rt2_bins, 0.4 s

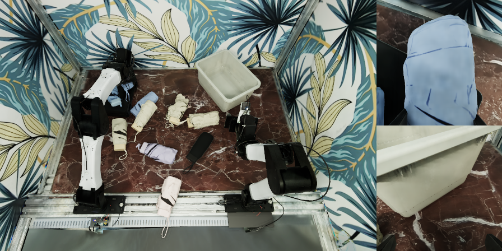R 377 -301 77, 89 -11 -44, -12 -99 2, 94. L 602 265 84, 54 23 -81, 38 -93 -1, 55. Camera -98 -43 881, 47 -2 -88, -1 -100 1

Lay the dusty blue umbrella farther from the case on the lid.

0 128 128 128 128 128 128 0 129 129 129 128 126 127 56
